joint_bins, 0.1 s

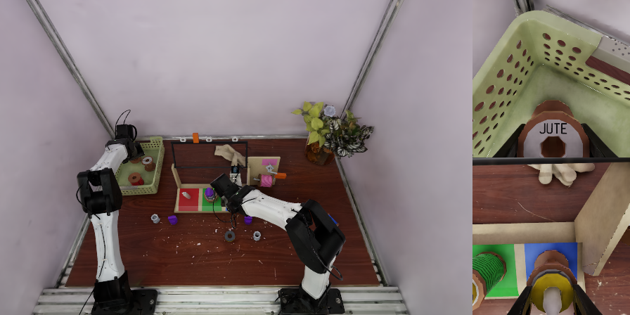R joints 46 102 68 -26 26 40, 352 -59 101, 62 -1 -78, -2 -100 -1, 39. L joints 9 143 123 -35 -13 -18, 602 435 58, 51 30 -81, 52 -86 1, 53. Camera -112 -68 900, 63 0 -77, -1 -100 -1

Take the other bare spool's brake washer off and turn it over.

129 124 132 120 128 128 0 128 128 129 127 128 127 36
